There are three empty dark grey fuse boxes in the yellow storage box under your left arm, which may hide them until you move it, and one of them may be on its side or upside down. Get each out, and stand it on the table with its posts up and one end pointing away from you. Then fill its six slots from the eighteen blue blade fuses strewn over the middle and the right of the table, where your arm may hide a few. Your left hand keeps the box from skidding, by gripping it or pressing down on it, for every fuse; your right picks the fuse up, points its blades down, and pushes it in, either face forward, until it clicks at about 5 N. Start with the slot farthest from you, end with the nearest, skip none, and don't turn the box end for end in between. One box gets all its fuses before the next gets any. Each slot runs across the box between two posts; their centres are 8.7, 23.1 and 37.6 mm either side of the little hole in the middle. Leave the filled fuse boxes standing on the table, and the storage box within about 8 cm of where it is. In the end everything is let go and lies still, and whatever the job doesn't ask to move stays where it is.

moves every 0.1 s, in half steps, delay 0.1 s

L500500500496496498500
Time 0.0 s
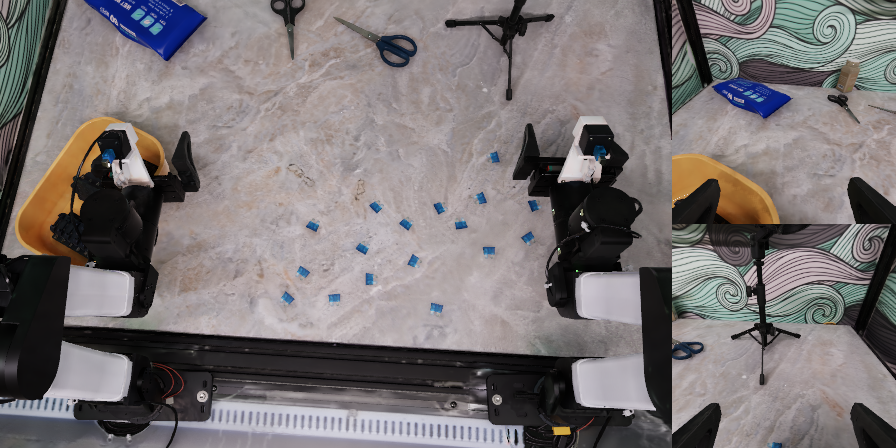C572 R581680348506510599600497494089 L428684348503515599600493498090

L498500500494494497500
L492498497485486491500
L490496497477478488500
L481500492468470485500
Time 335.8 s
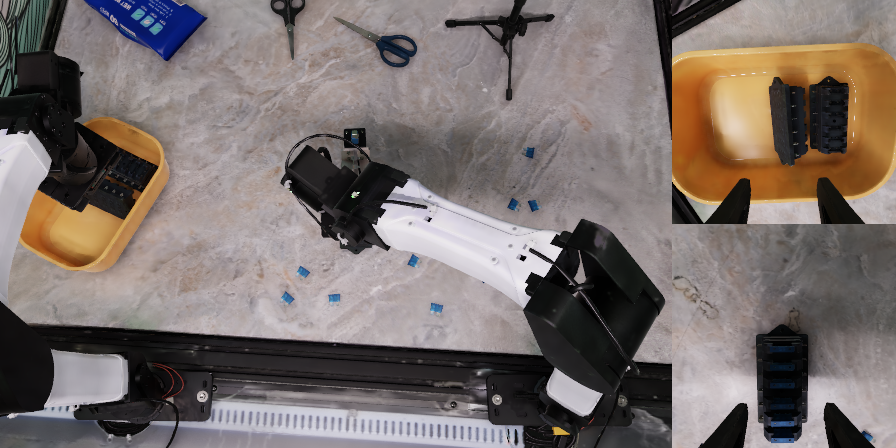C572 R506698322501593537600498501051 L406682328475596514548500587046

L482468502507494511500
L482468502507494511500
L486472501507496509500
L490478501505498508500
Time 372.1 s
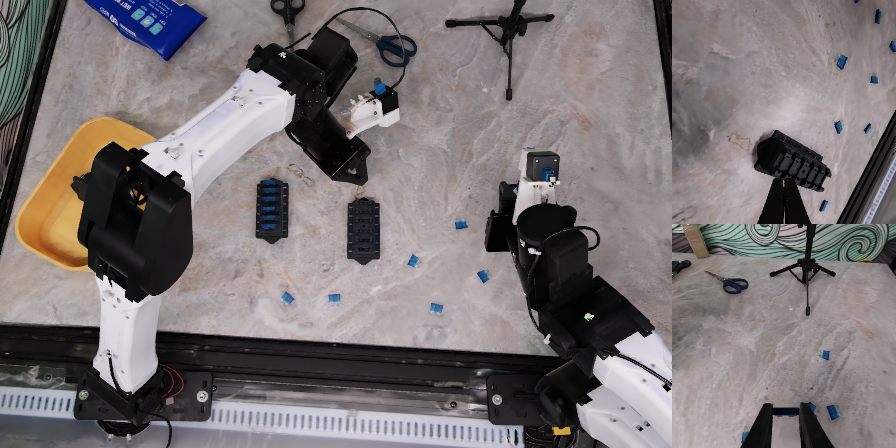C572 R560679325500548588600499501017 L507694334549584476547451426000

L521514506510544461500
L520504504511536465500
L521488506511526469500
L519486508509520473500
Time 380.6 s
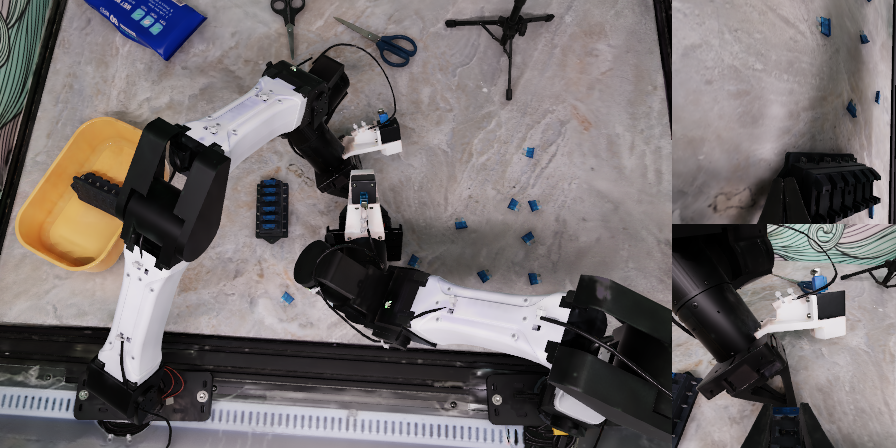C572 R508687325500540592600499500017 L509708331557570457511442419000

R507526511504504498490 L476542500504502518500
R511528511504504496490 L476542500504502518500
R517534508501504492490 L476542500504502518500
R521538506501504490490 L476542500504502518500
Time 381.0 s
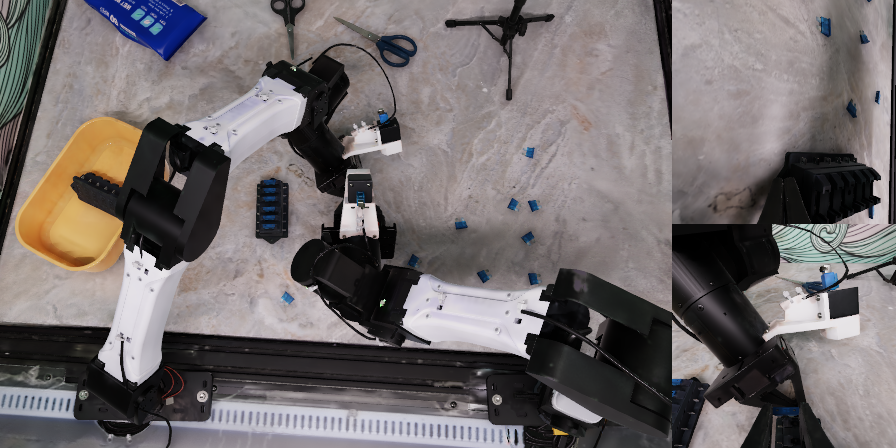C572 R505689326499538593600503500017 L509708331557570457511442419000

R520536502499504488490 L476542500504502518500
R520534502499502488490 L476542500504502518500
R520534502499502488490 L476542498504502518500
R520532500499502488490 L476542500504502518500
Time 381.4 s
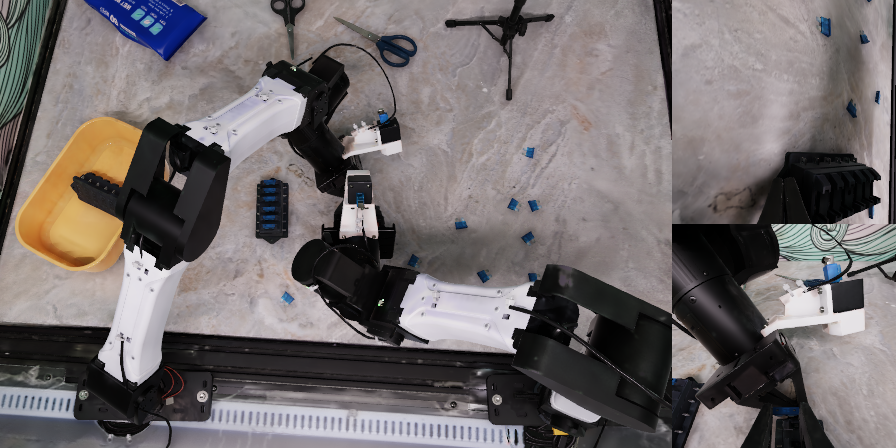C572 R505691327499538593600503500017 L509708331557570457511442419000

R520532500499504488490 L476542500504502518500
R520528498499504488490 L476542500504502518500
R520526498499502488490 L476542500504502518500
R522524498499502488490 L476542500504502518500
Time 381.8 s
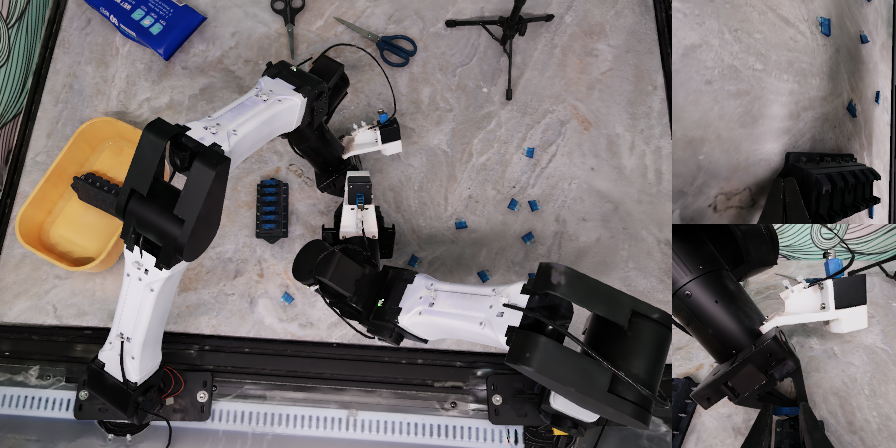C572 R505692327499537593600503500017 L509708331557570457511442419000

R522524498499502488490 L476542500504502518500
R518520498499504490490 L476542500504502518500
R512512501499504492490 L476542498504502518500
R508504501 L476542500504502518500
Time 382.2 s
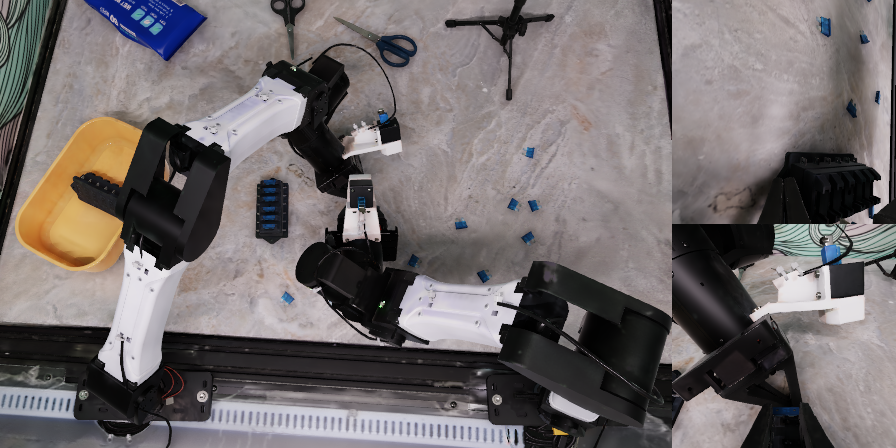C572 R507695327501538592600499500017 L509708331557570457511442419000

R506500501 L476542500504502518500
R504500500 L476542500504502518500
L476542500504502518500
L476542500504502518500
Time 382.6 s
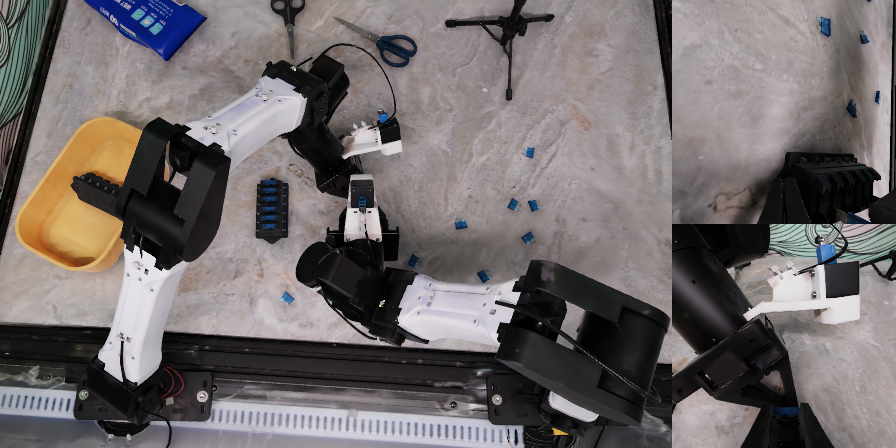C572 R508695327502538593600498498017 L509708331557570457511442419000

L476542500504502518500
L476542500504502518500
L476542500504502518500
R496496500 L476542500504502518500
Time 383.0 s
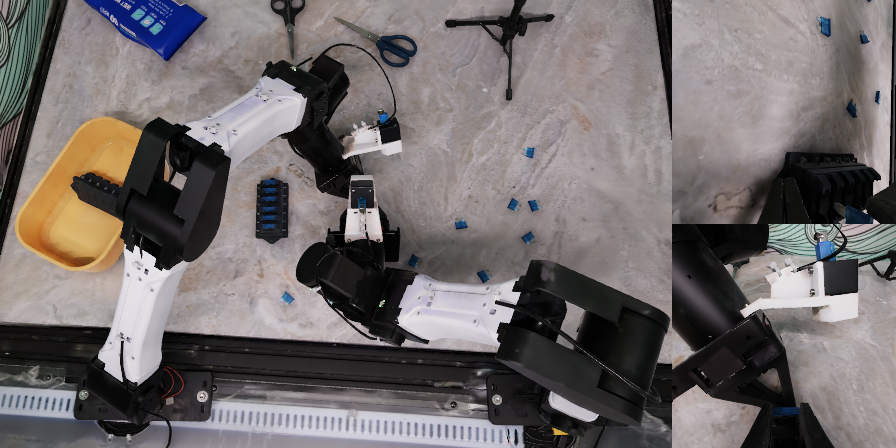C572 R508695327503538592600496498017 L509708331557570457511442419000

R498498500 L476542500504502518500
R502500498500500498490 L476542500504502518500
R502504498 L476542500504502518500
R502508498500500496490 L476542500504502518500
R502512498 L476542500504502518500
R502514498497500494490 L476542500504502518500
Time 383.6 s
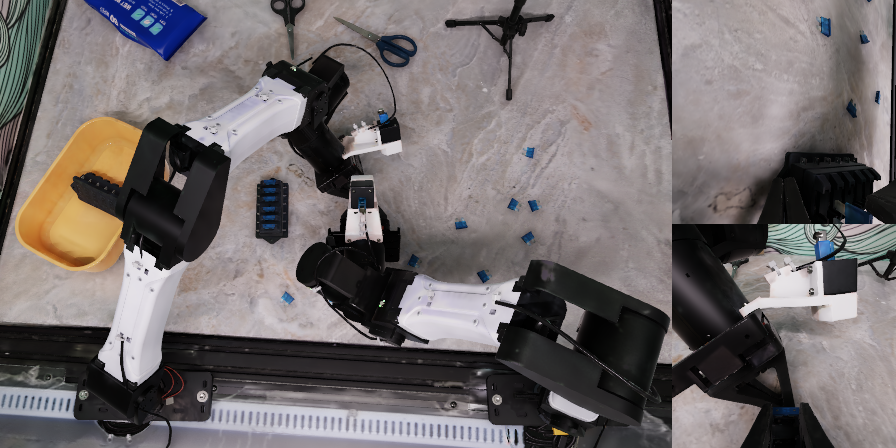C572 R509695327503538592600496498017 L509708331557570457511442419000

R502516498 L476542500504502518500
R500516498498498496490 L476542500504502518500
R498516498498498496490 L476542500504502518500
R498516498 L476542498504502518500
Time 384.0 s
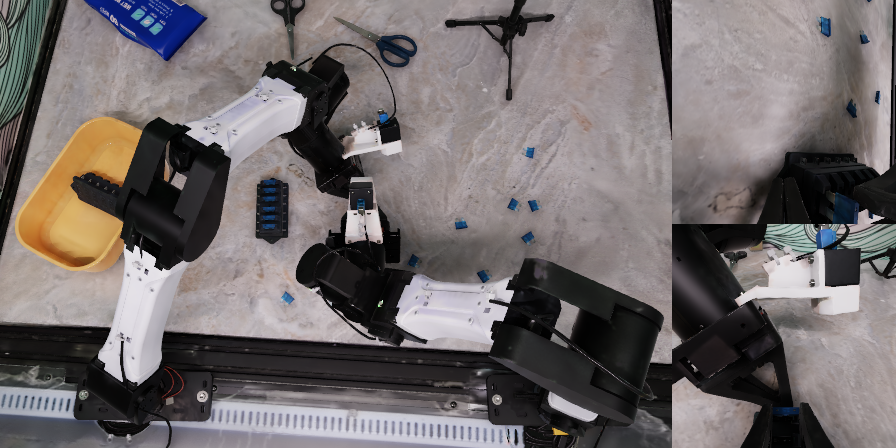C572 R509697326504539592600494498017 L509708331557570457511442419000

R498516498496498498490 L476542500504502518500
R498516498 L476542500504502518500
R498512498 L476542500504502518500
R498512498 L476542500504502518500
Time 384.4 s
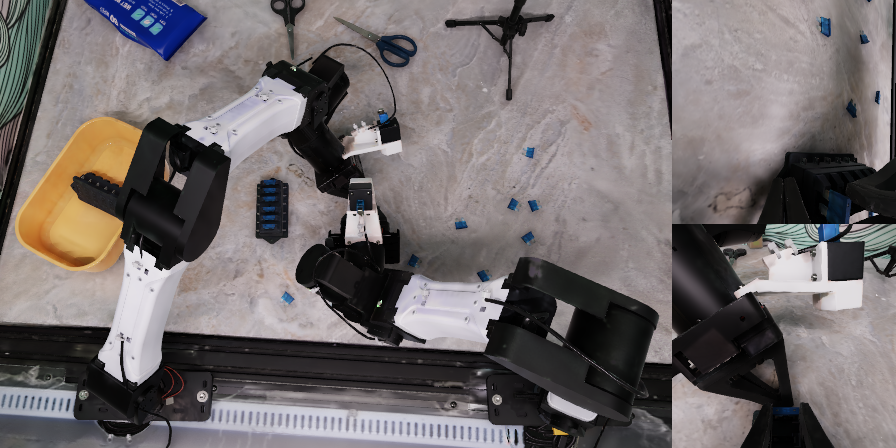C572 R509698326504539592600493498017 L509708331557570457511442419000

R498512498 L476542500504502518500
R498512498 L476542500504502518500
R498510498 L476542500504502518500
R498508498 L476542500504502518500
R498508498 L476542500504502518500
R498508498 L476542500504502518500
R498508498 L476542498504502518500
R498508498 L476542500504502518500
R498508498 L476542500504502518500
R500508498 L476542500504502518500
R500508498 L476542500504502518500
R502502498 L476542498504502518500
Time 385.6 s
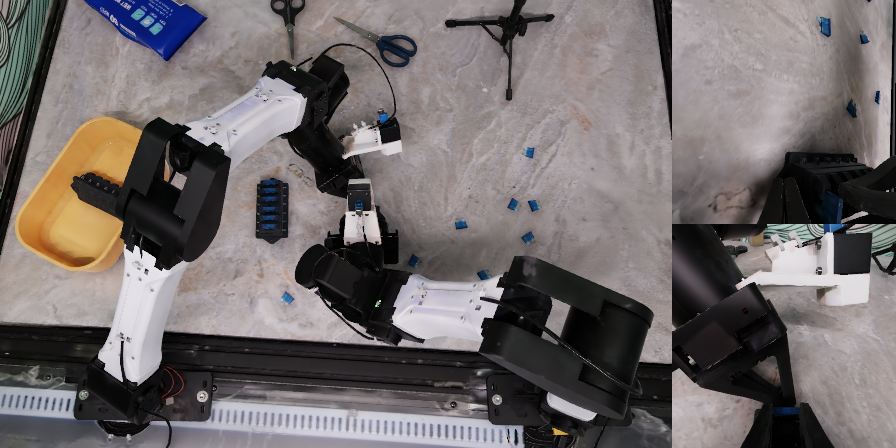C572 R509699326504540592600493499017 L509708331557570457511442419000

R502502498 L476542500504502518500
L476542500504502518500
R502502498 L476542500504502518500
R502502498 L476542500504502518500
L476542500504502518500
L476542500504502518500
L476542500504502518500
L476542500504502518500
L476542500504502518500
R504502498 L476542500504502518500
L476542500504502518500
R502500500500500500504 L476542500504502518500
R500498500502500502500 L476542500504502518500
R496496502504502504514 L476542500504502518500
R494494505507502505500 L476542500504502518500
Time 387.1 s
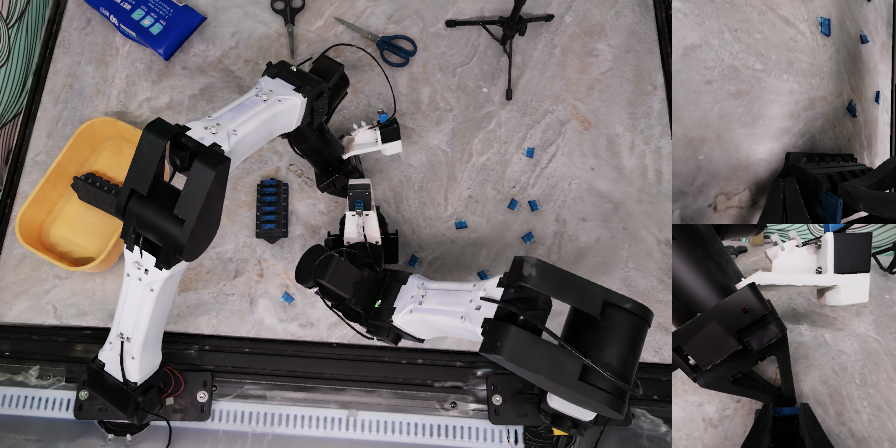C572 R509699326504540592600493499019 L509708331557570457511442419000

R494490505507502507506 L476542500504502518500
R491478509511504509500 L476542500504502518500
R491458509511504511500 L476542500504502518500
R491440509513504513500 L476542500504502518500
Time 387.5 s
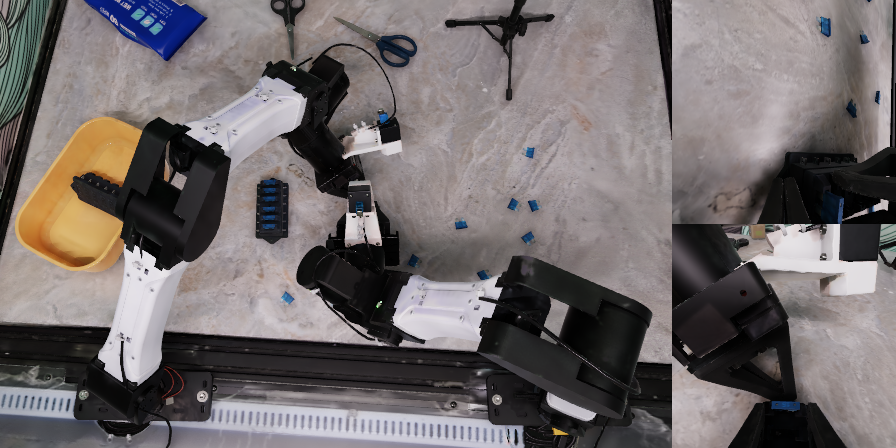C572 R509701326503542591600493500028 L509708331557570457511442419000

R495422509511504511500 L476542500504502518500
R497408508509504509500 L476542500504502518500
R517412504499506510500 L476542500504502518500
R534424501489506509500 L476542500504502518500
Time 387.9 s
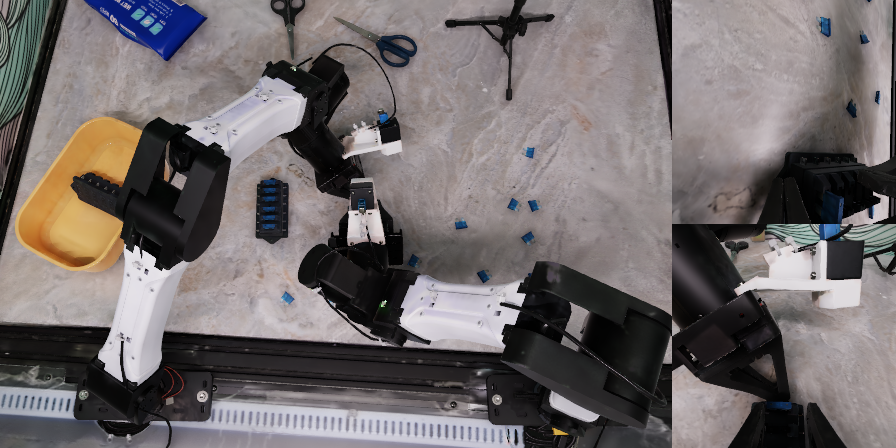C572 R510696325503543590600492501028 L509708331557570457511442419000

R562442494477508508500 L476542500504502518500
R575458487469506507500 L476542500504502518500
R563470486473506507500 L476542500504502518500
R559480484472504505500 L486512503505500510500
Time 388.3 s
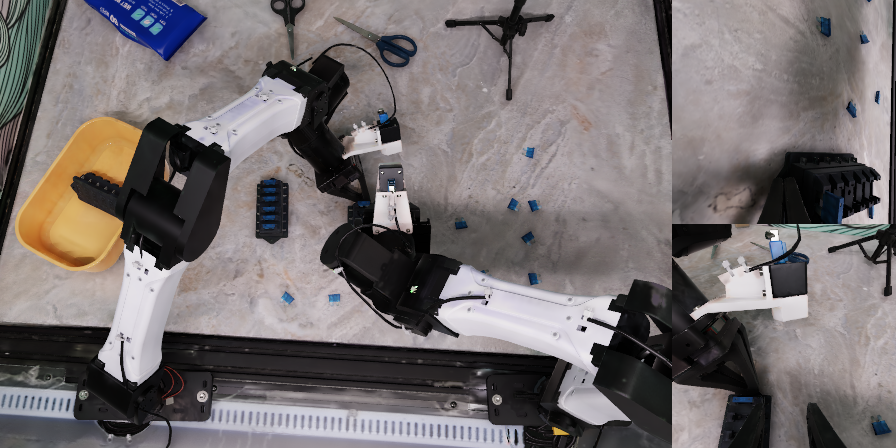C572 R520689323504556583600494499028 L509708331557570457511442419000

R559488482472502503500 L495484507508500501500
R563484484472502505500 L503460508510500495500
R569478483466502505500 L501452512513500493500
R570478481460500504500 L498446516517500492500
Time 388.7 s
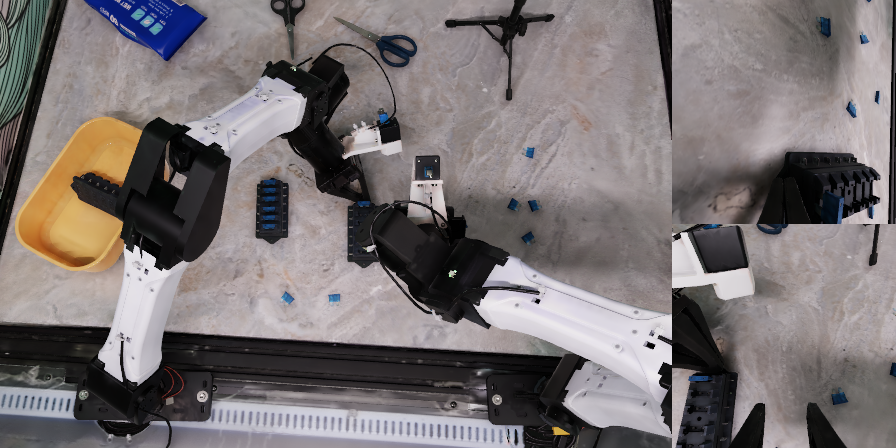C572 R531690320506571570600494497028 L509708331557570457511442419000

R555482489456498502500 L494426521523500488500
R532476497456494504500 L492408525527500485500
R511474505456492506500 L485404514533502491500
R505480508454490505500 L480408500536504494500
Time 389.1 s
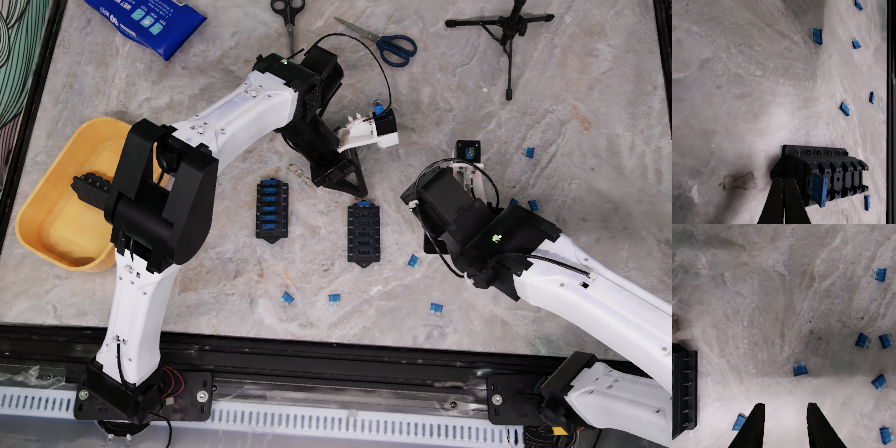C572 R542689317508587549600495493028 L508702333559571461510446416000

R505486508452490503500 L471424473543508504500
R505486508452490503500 L468440461551510509500
R507484507452492503500 L469454453559510512500
R507484507454490503500 L479462454563512512500
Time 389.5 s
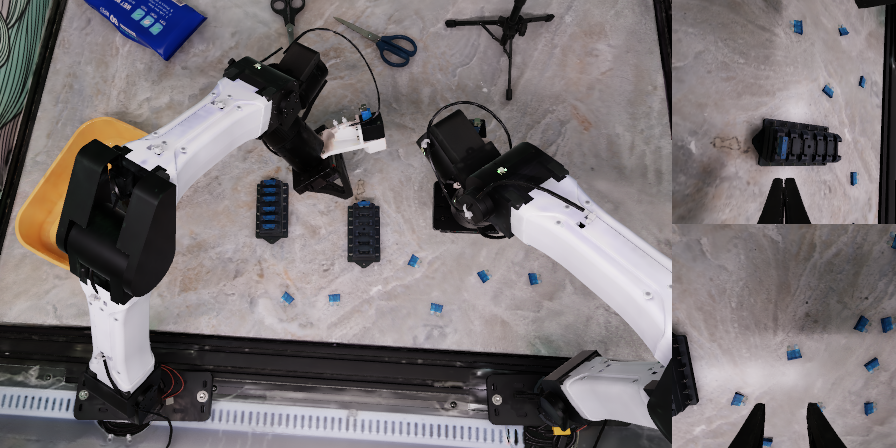C572 R544689318506597522600495494028 L501694328555578471509460409000

R507486505462490502500 L486468457567512511500
R506486503472490501500 L487472465567508509500
R502486504486490499500 L496480464567506509500
R501486508496492500500 L507484465567504509500
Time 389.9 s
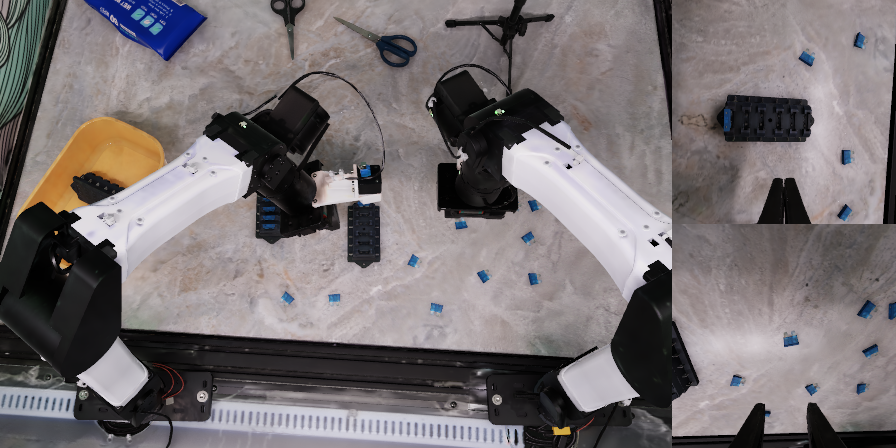C572 R545688318505600499600495495028 L496693314545588487503484401000

R499486514504492500500 L529492465565502508500
R498486520508494499500 L541498466563500508500
R498488524510494501500 L537492486552496501500
R497488526510494501500 L538494498548492497500
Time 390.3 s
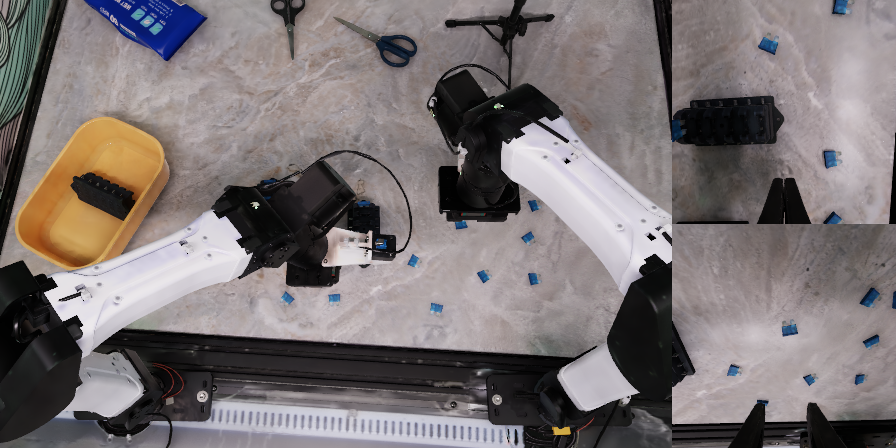C572 R546688316505600495600495496028 L499696302536593506492509401000

R498490524510494499500 L537492506544490494500
R500494520508496499500 L535488509537490492500
R501498514506498497500 L535492513527492489500
R503500510 L529498525521490488500
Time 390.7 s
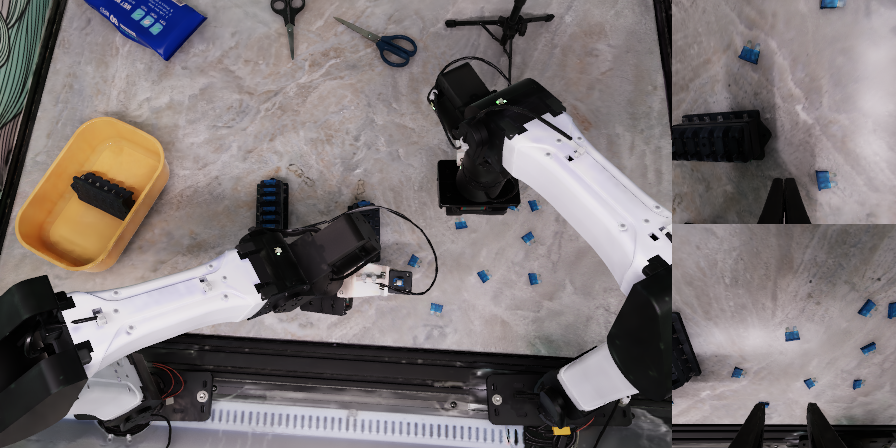C572 R545687318504600498600496499028 L502699298532593519489524404000

R501500506 L525504526515490488500
R500500504 L520506522513492489500
L520500522511492489500
L522498522511494487500
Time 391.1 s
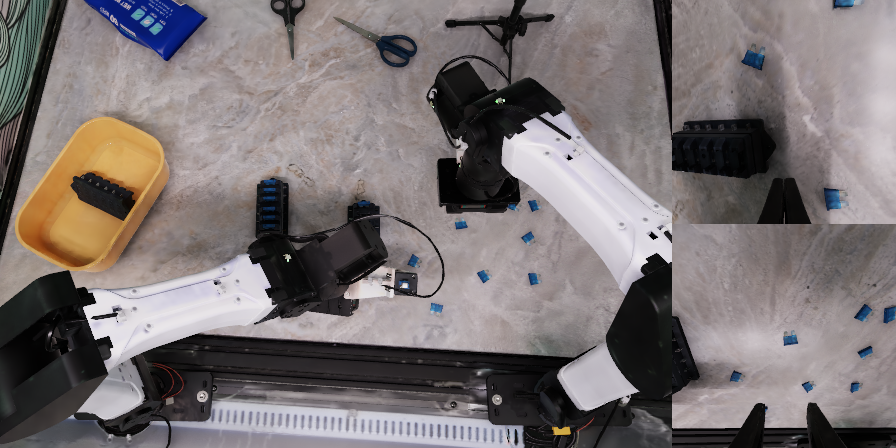C572 R545687319505600499600495499028 L504702300532592524491528404000

L520494520509494487500
L520494518509494487500
L518496518509494489500
L516496519507494489500
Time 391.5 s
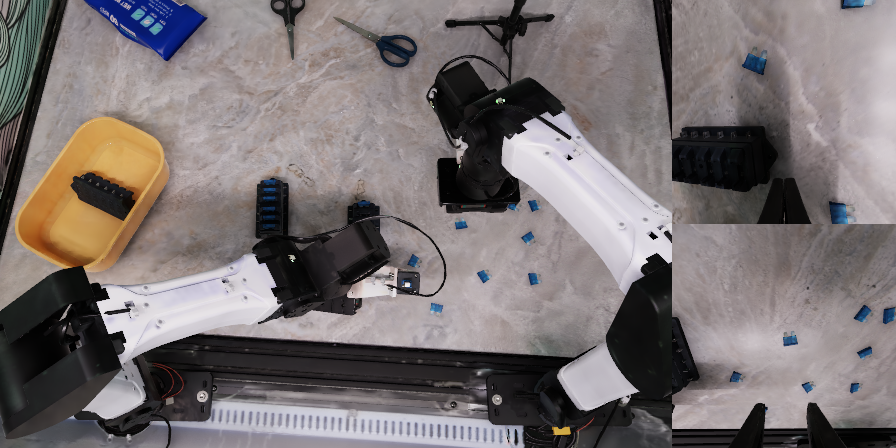C572 R545687319505600499600495499028 L505704301533591525491529405000

L512494519507494491500
L512488517507494489500
L512486515507496489500
L511484513507496489500
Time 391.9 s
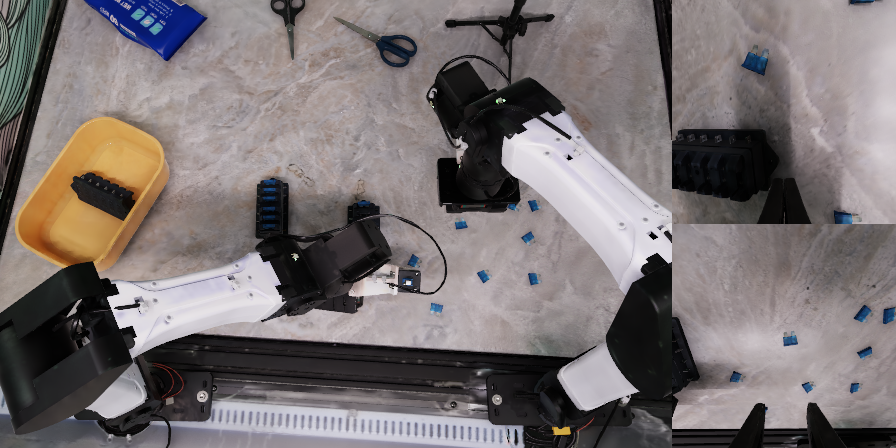C572 R545687319505600499600495499028 L505706301533591525492529405000

L511486513507496491500
L511486511507496491500
L509486509507496491500
L507488507505496493500
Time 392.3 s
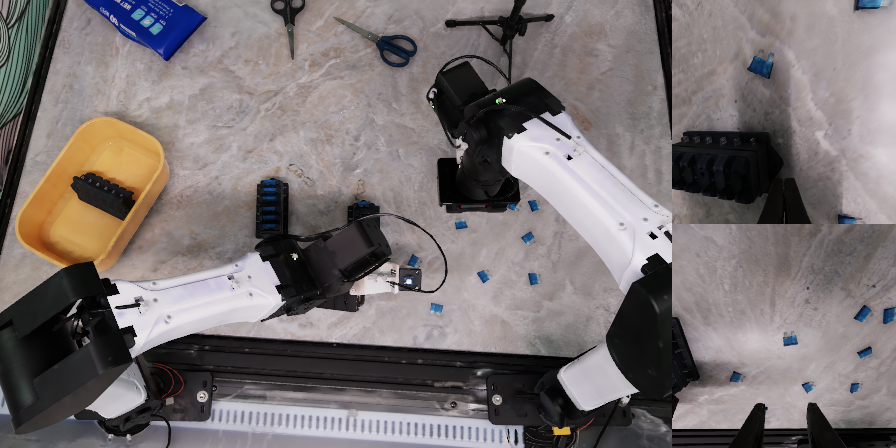C572 R545687319505600499600495499028 L506705302534590526493530405000

L505488506503498494500
L506486503504498496500
L504488502
L502492500
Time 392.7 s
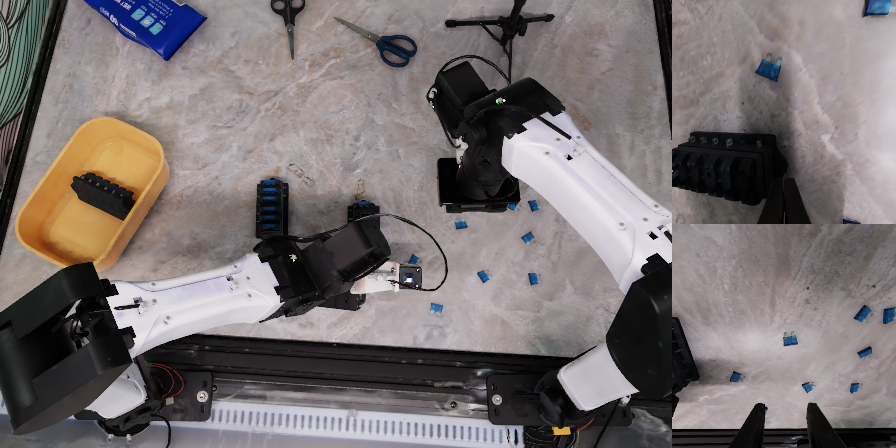C572 R545687319505600499600495499028 L507705303535589528494532405000

L502496500
hold
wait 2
R486500501 L502498502
R472500505 L505498506502500498500
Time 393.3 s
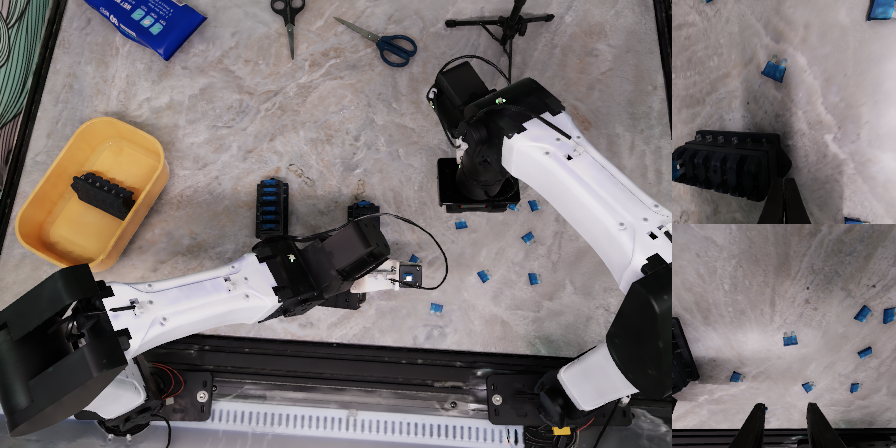C572 R545687319505600499600495499027 L507704303536589529495532406000

R446504507 L507500509
R426510507 L509500511504500498500
R424512503 L509500511504500498500
R424516505 L509504511
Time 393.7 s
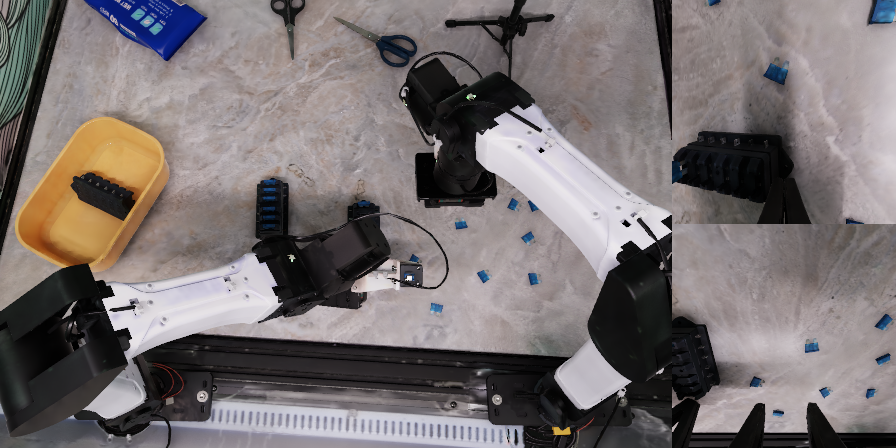C572 R536687322505600500600495500027 L507704304537588529496533406000

R424516505 L507506509504498498500
R418518508 L507508509
R442516502 L505510508
R444518502 L500516504
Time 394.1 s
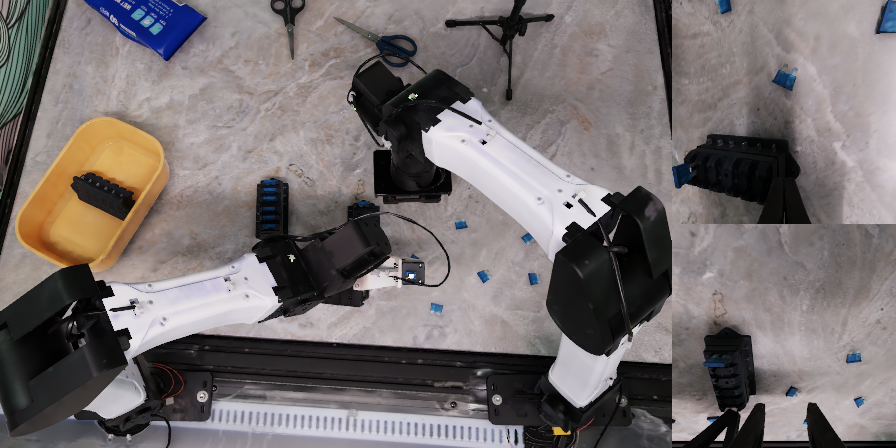C572 R523690324505600501600495500027 L508703305538587531497535406000

R440522504 L498520502498500504500
R440522508 L496522502
R450526501 L494528501497500508500
R468526497 L494530501497500508500
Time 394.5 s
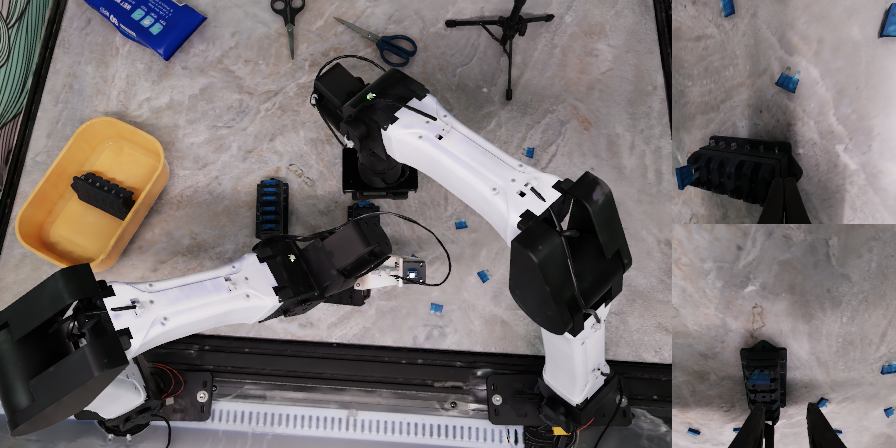C572 R513693327505600501600495499027 L509703305538587532497535407000

R480522500 L494532501497500508500
R486522497 L494530501497500508500
R491518495 L494530499497500508500
R491514495 L494530499497500508500
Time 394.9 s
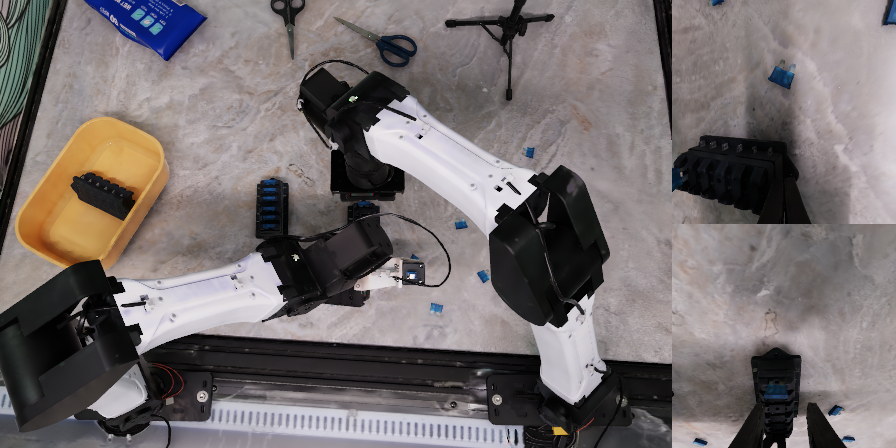C572 R510696327506600500600494498027 L508705305536588531496534406000

R492510497 L496526500497500506500
R493510495 L496522500
R493510495 L498518500
R493508495 L498516500
